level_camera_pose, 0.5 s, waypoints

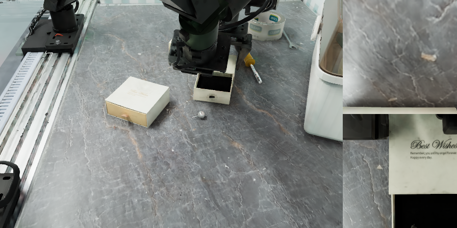R 55 328 531, 9 81 58, 98 4 -21, 10. L 107 366 623, -2 100 1, 97 2 -23, 79. Camera 388, 0 64 77, 100 1 0
R514582383509581558598504479010 L527591406498600501597502477079

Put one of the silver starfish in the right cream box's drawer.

R518586385514578561597501477000 L527591406498600501597502477077
